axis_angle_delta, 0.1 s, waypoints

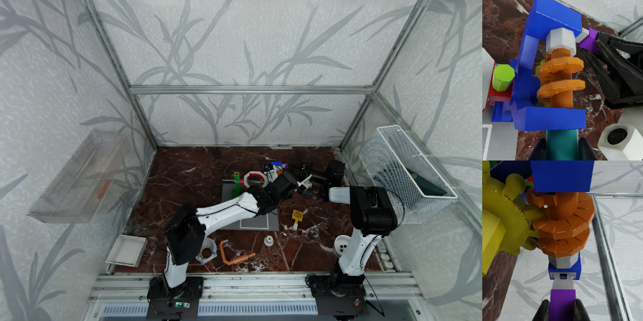R 435 -166 190, 42 91 0, 1 0 100, 19. L 328 -111 193, 68 -38 -62, -2 -86 50, 23. Camera -111 61 894, 64 -1 -77, -1 -100 0

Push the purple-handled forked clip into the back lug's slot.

right position: 0.2 0.7 0.1; rotation: -0.69 -0.72 0.02 0.8; gripper: 0.0
left position: 0.5 0.0 -0.3; rotation: 0.96 -0.29 0.02 1.3; gripper: 0.0
